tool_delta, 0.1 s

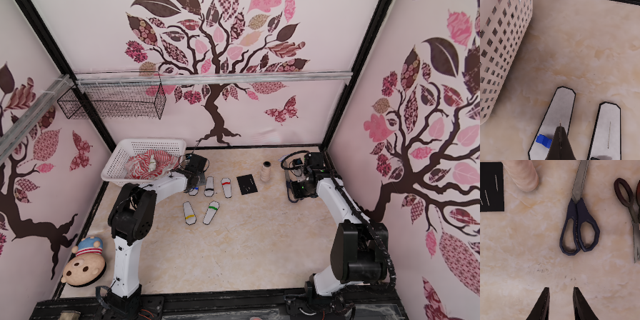R 233 756 495, -9 91 41, 97 0 23, 26. L -215 840 619, -14 79 60, 97 0 24, 0. Camera 894, 0 75 66, 100 0 0

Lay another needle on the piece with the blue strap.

R500500500500500500501 L496499510500498502500
